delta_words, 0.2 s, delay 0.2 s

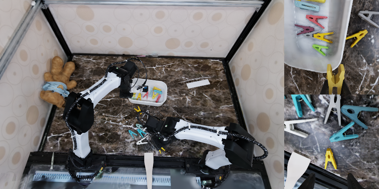R 102 891 225, -4 100 0, 88 4 48, 53. L -69 837 484, 13 98 15, -3 15 -99, 16. Camera 961, 0 87 50, 100 0 0

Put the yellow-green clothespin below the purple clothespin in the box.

R right 6 down 15 near 5 tipnear 1 cw 4 tipright 3 open 1 L right 47 down 42 away 104 tipaway 3 ccw 12 tipright 8 close 16
